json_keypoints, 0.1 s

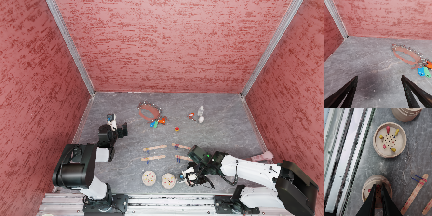R 110 -90 40, -5 38 -92, 94 32 8, 12. L 388 308 99, 93 -2 -37, 0 -100 7, 92. Camera -124 56 882, 63 -1 -77, 1 -100 1
{"right": {"points": [116.5, -135.9, 150.6, 94.8, -95.6, 38.6, 125.2, -85.2, 41.1]}, "left": {"points": [276.7, 310.9, 143.0, 388.3, 252.2, 102.6, 388.0, 364.1, 94.6]}}

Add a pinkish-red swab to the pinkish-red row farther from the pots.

{"right": {"points": [116.2, -134.2, 150.5, 94.2, -94.3, 38.3, 125.6, -83.1, 41.0]}, "left": {"points": [276.7, 310.9, 142.9, 388.3, 252.2, 102.6, 388.0, 364.1, 94.6]}}
